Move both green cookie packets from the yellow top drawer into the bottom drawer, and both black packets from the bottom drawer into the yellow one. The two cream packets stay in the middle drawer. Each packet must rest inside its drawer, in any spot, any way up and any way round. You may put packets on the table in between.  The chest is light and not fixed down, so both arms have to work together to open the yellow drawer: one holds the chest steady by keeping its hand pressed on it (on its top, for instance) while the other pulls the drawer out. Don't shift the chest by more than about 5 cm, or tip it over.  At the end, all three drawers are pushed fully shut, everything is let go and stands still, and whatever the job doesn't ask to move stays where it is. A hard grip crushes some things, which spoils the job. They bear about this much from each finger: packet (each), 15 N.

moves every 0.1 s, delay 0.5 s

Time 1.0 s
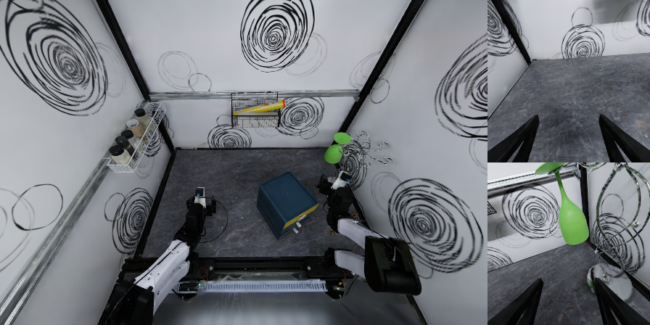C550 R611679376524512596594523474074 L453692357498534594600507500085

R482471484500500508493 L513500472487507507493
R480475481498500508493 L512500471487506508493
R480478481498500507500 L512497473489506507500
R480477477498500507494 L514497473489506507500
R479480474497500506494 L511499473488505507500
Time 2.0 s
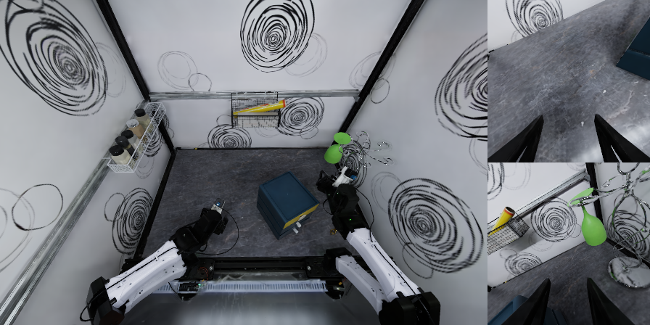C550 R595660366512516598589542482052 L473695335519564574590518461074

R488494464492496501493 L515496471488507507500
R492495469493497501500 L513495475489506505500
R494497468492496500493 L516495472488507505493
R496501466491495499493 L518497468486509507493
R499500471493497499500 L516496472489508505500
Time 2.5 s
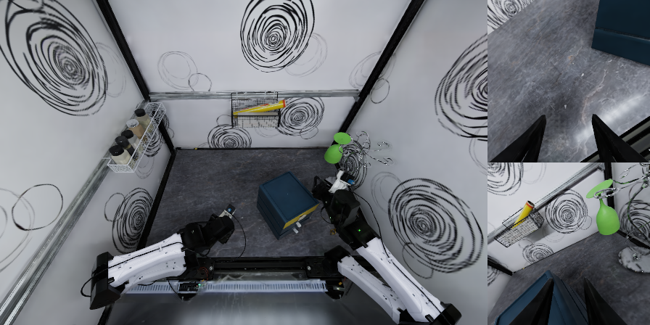C550 R582654354502520598588545489042 L482695324522577560582519446067

R500501470492495499500 L518495471488508505500
R503504469491495498500 L517497468486509507500
R504503474493496498500 L515495472488508506500
R504505473492494497500 L518496470487509506493
R506509473491495494500 L518496467486510507493
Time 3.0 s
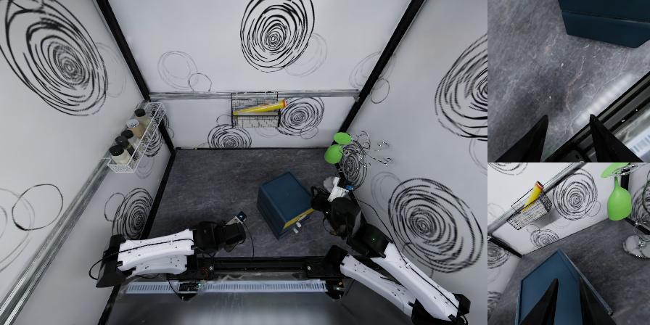C550 R574654342488531594590544497031 L491695313522587545572517432060

R507506477492496495500 L515496472488509506500
R505510477492495492500 L517496469487510506500
R506516479492496489500 L517496467486512508500
R506514483494497490500 L515496471488511507500
R503517482496497487500 L508497481492507505500
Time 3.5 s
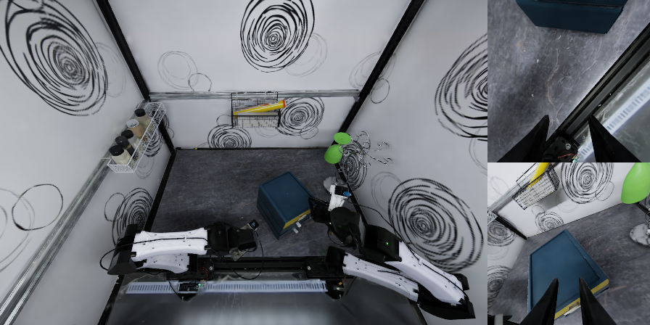C550 R570658331476542588591541505031 L499695303520594529561511422056

R501519483498498485500 L498497490496504503500
R496522482503497483500 L496496495498502503500
R496521487507499484500 L496496496499502503500
R500517492509502488500 L497496497
R503514498511503491500 L497496498
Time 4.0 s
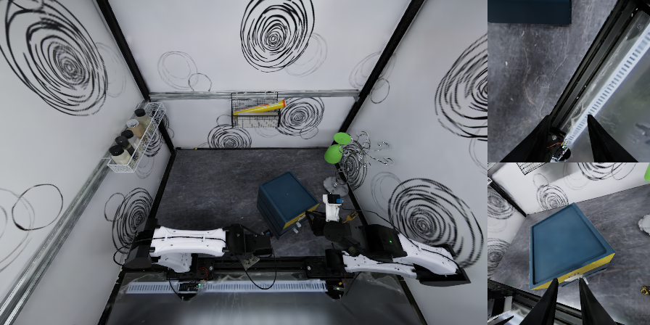C550 R566664320468555577593532515031 L509695292517598512550502414054

R503509501512503495500 L498497498
R503506503512502496500 L498499499
R503503503512501497500
R503500504511500498500
R503499504510500498500
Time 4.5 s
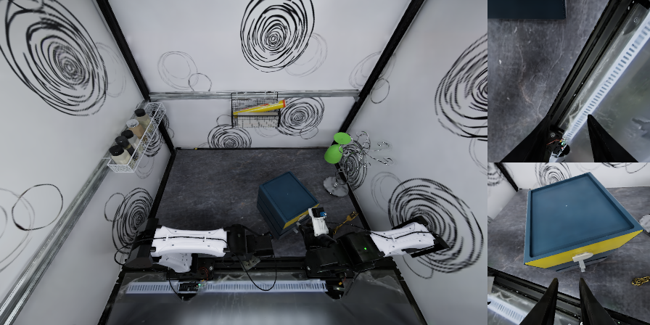C550 R561675311473562573596512525031 L508695290516598509549500413054

R503498505510500497500
R502498504510499497500
R502499504510499497500
R503496505509499498500
R503494506508500499500
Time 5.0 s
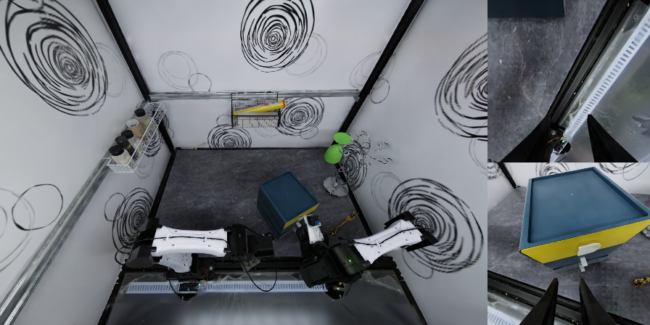C550 R559680309475559577596506526031 L508695290514599509548501412054

R503492506507500499500
R504492506507500499500
R504492506507499499500
R504492506507499499500
R504493505506499498500
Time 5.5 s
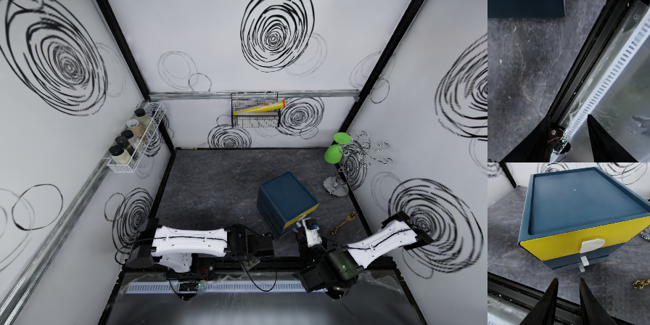C550 R559683308476556579596503527031 L508695290514599509548501412054

R504495504504500498500
R503497503
R502498501
hold
hold
